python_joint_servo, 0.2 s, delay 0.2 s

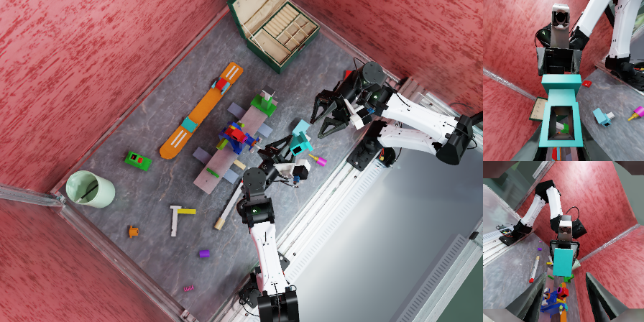R joints 8 51 39 24 -83 -38, 176 -112 344, 0 100 1, 64 -1 77, 55. L joints -39 74 52 16 50 50, 207 -38 310, 1 -100 -8, -70 5 -72, 30. Camera 149 255 1323, 13 -16 -98, -77 -64 0
right.servo_j([0.135, 0.892, 0.681, 0.417, -1.449, -0.668])
right.gripper.move(0.055)
left.servo_j([-0.688, 1.290, 0.902, 0.281, 0.868, 0.876])
left.gripper.move(0.030)

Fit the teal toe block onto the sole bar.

right.servo_j([0.135, 0.892, 0.681, 0.417, -1.449, -0.667])
right.gripper.move(0.056)
left.servo_j([-0.708, 1.293, 0.882, 0.423, 0.877, 0.845])
left.gripper.move(0.000)
